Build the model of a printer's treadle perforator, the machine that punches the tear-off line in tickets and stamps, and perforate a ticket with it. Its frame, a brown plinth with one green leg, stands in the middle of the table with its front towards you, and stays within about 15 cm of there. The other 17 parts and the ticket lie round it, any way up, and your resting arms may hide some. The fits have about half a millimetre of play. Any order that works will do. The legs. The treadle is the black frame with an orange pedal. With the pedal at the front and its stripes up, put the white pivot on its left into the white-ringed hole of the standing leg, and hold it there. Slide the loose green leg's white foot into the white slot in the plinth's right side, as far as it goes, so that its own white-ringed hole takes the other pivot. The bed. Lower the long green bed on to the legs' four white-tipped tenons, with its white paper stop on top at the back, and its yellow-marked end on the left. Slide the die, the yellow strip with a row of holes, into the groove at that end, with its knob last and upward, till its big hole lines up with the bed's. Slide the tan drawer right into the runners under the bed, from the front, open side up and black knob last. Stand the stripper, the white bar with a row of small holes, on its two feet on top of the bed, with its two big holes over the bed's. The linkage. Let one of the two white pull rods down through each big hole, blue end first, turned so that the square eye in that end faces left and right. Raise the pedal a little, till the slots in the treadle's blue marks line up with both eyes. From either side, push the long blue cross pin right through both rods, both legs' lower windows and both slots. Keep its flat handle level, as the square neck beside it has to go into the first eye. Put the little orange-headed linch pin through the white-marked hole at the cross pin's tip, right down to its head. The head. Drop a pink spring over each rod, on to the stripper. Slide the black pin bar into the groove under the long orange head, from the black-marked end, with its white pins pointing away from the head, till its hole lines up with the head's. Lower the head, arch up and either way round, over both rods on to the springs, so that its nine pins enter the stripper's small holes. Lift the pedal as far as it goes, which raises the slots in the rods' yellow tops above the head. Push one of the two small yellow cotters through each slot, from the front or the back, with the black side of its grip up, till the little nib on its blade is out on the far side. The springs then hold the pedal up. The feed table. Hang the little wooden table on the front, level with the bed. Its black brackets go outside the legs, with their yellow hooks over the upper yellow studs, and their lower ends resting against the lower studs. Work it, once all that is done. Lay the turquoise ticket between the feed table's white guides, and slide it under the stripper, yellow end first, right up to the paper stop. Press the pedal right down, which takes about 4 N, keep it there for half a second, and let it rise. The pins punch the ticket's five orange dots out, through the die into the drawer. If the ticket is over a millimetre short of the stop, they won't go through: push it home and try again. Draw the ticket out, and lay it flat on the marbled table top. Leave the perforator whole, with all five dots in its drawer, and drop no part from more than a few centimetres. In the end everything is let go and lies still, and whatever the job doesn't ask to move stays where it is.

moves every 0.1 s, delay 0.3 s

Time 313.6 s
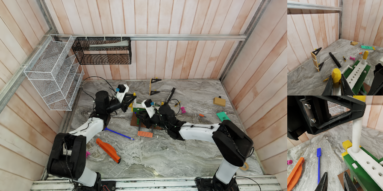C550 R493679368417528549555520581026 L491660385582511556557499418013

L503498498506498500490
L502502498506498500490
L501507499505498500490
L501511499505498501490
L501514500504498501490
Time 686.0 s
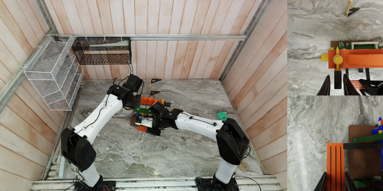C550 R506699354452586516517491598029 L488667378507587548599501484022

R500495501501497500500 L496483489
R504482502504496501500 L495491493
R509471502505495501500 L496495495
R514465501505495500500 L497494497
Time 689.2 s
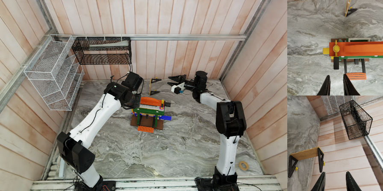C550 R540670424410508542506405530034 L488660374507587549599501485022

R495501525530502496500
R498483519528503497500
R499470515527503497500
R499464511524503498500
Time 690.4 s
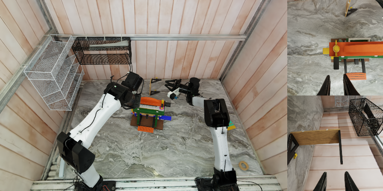C550 R539688437410501543501400505030 L488660374507587549599501485022

R500498499
R500498499
R500498499
hold
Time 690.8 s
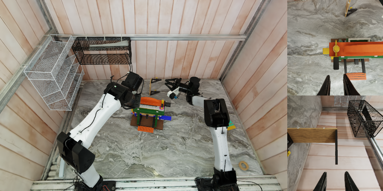C550 R539686437410500544500400499030 L488659374507587549599501485022

R500498499
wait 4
R500498499
R500497499
R500497500
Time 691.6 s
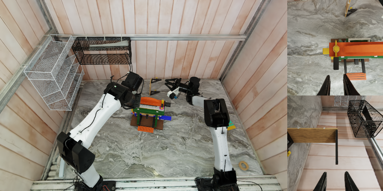C550 R539686437410500544500400499030 L488659374507587549599501485022

hold
hold
hold
hold
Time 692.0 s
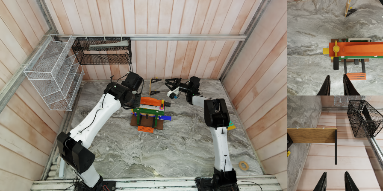C550 R539685437410500544500400500030 L488659374507587549599501485022

R492501505499501500500
R486502509
R483502511498501500500
R483507511
R487518511496502500500
R491526511495502500500
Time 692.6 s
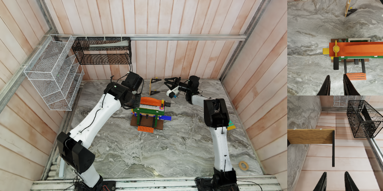C550 R537683438410499543500400499030 L488659374507587549599501485022

R494530510495502499500
R494531509495502499500
R493529508496501499500
R492525508497501499500
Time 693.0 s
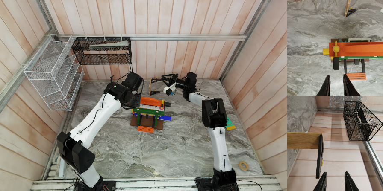C550 R532678439410498543501400497030 L488659374507587549599501485022

R491525508
R494527507497501499500
R497529507497501499500
R499530506496502499500
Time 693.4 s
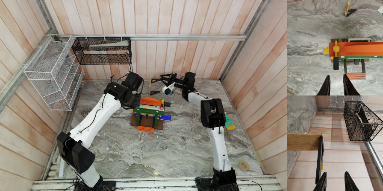C550 R530678440409498542501400497030 L488659374507587549599501485022

R500530506496502499500
R500528506496502499500
R500528505496501499500
R500525504497501499500
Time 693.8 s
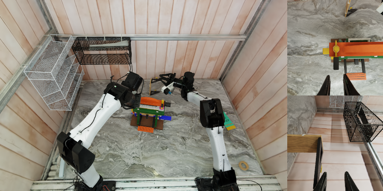C550 R529678441409497542501400496030 L488659374507587549599501485022

R500523503496501499500
R500523502495501499500
R500522501495500499500
R500522500494500499500
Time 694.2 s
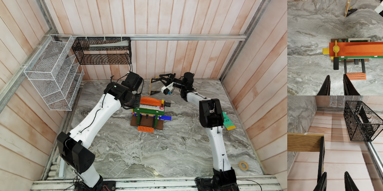C550 R529679442410496543501400495029 L488659374507587549599501485022

R499522499493500499500
R499522499493500498500
R499521499493499498500
R499520498493499499500
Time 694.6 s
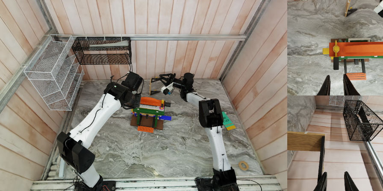C550 R529679442410495543502400492029 L488659374507587549599501485022

R499519498493499499500
R499520498493499499500
R499520498493499499500
R499520498493499499500
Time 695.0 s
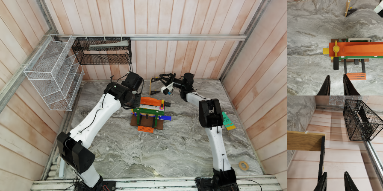C550 R529679442410495544502400492029 L488659374507587549599501485022

R499520498493499499500
R499520498493499499500
R499520498493499499500
R499520498493499499500
R499520498493499499500
R505520496493499499500
R510520494493499499500
R513520493492499499500
R511519493491499498500
R510518493490499498500
R510518493490498498500
R510518492490498498500
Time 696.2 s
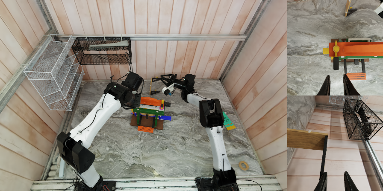C550 R531679442411493545502401489028 L488659374507587549599501485022

R512518492491498499500
R513518491491498499500
R510517492491498499500
R508517495490498499500
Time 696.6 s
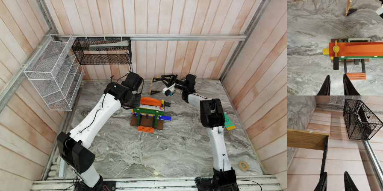C550 R532680441411494545502401490028 L488659374507587549599501485022

R507517497490499499500
R507517497489499499500
R507517497489499499500
R506517497489499499500
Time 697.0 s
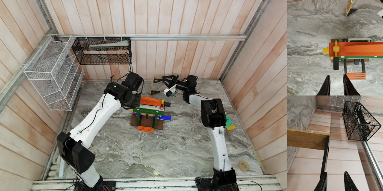C550 R533680439410493543502401489028 L488659374507587549599501485022

R506517497490499499500
R507517497490499499500
R507517497490499499500
R507517497490499499500
R506517497490499499500
R506517498490499499500
R507517498490499499500
R512524497485498503500
R516529497481497506500
R516531497481497507500
R510535498483497505500
R503538499484498502500
R500541500484498500500
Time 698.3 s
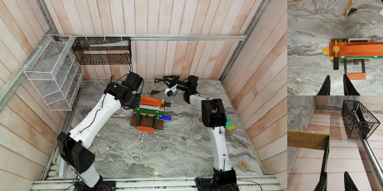C550 R536680439410492543505400493028 L488659374507587549599501485022

R501541500485498499500
R498540500485498499500
R495539500486498499500
R493539500486497499500
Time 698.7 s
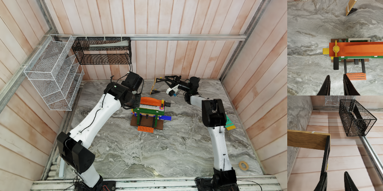C550 R537680440410489543510401495028 L488659374507587549599501485022

R490538500487497499500
R490537499487497498500
R491538497486497498500
R493538495486496498500
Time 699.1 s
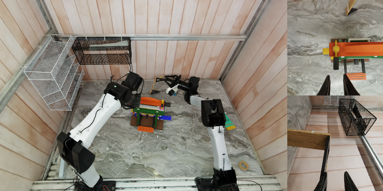C550 R537680441411488543511401495028 L488659374507587549599501485022

R494538495486496498500
R494538495486496498500
R494538495486496498500
R494538495486496498500
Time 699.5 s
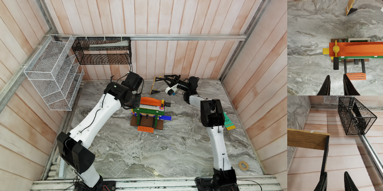C550 R537680442411487544511401494028 L488659374507587549599501485022

R493538495486496498500
R494538495486496498500
R494538495486496498500
R494538495486496498500
R493538494486496498500
R494538495486496498500
R494538494486496498500
R500500500500500500500
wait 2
R499503499
R498504499
R498505498
R498505498
R497506498
R496506498
R495506497
R494506497
R494506497
R493506497
R492506496
R492506495
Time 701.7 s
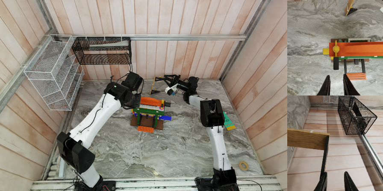C550 R536680442412487545511401493028 L488659374507587549599501485022

R491506495
R491506495
R492506495
R492507495498498499500
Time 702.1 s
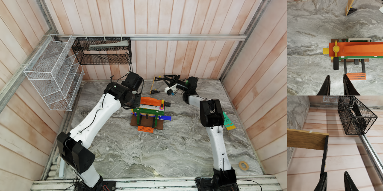C550 R536680442412487545511401493028 L488659374507587549599501485022

R493507495497498499500
R494507496497499499500
R494507496497499500500
R495507496
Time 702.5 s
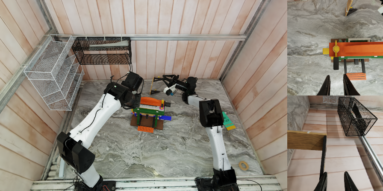C550 R534679442412486545511401492028 L488659374507587549599501485022

R495507496497499500500
R495508496496499499500
R496508497496499499500
R497507497496500499500
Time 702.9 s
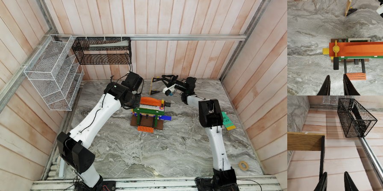C550 R532679441411486544511401492028 L488659374507587549599501485022

R498507498497500499500
R499507499496500499500
R500506499496500499500
R500507499496500499500
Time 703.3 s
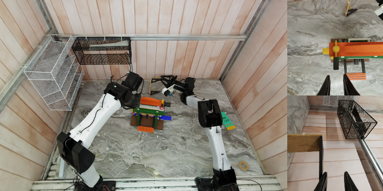C550 R531679440411486543512401491028 L488659374507587549599501485022

R500507499496500499500
R500506499496500500500
R500506499496500500500
R500506499496500500500
R500506499495500500500
R500506499495500499500
R500506499495500499500
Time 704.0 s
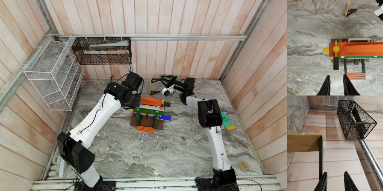C550 R531679440411485543511401490028 L488659374507587549599501485022

R500506499495500499500
R500506499495500499500
R500507499495500499500
R500503499495499499500
R500500499495499499500
R500496499495499499500
R500493499495499500500
R503492499495499499500
R506491498495499498500
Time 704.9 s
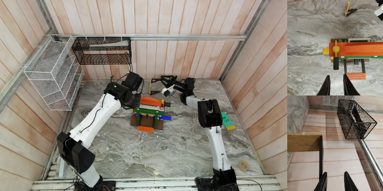C550 R531679440411485544511401490028 L488659374507587549599501485022

R509491497494499496500
R511491496495499495500
R512490496496498494500
R515490496496498494500
